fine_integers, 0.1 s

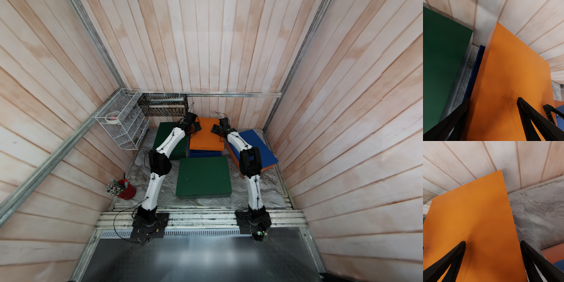R 591 -108 150, 72 26 -64, -9 -88 -46, 91. L 585 74 177, 67 -11 -73, 24 -90 36, 75. Camera -118 -50 874, 64 -1 -77, -1 -100 0
59085,-10845,15003,-25028,3706,-10418,9073,58471,7445,17705,26553,5279,9964,7496

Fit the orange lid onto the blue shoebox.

58440,-7661,15234,-24112,3014,-9853,9080,57748,4185,17699,25867,4484,9327,7433
